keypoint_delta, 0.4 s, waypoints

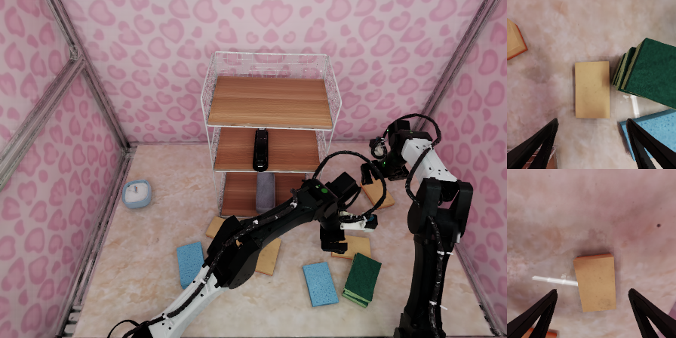R 418 819 625, -4 98 20, 99 0 17, 93. L 247 807 407, 44 89 -4, -15 3 -99, 94. Camera 885, -1 77 64, 100 1 0

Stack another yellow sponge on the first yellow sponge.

R500500500496500499505500501 L515539509495500492496504501
